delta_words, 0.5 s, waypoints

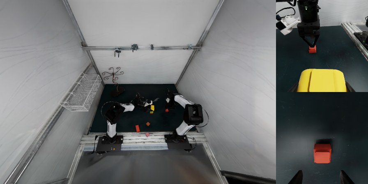R 356 822 435, -1 100 0, 100 1 -2, 55. L 151 755 409, 95 30 -10, -10 0 -100, 63. Camera 886, 0 77 64, 100 0 0

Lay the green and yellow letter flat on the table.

R right 0 open 1 L left 43 up 8 near 10 tipnear 1 ccw 18 tipleft 17 close 40
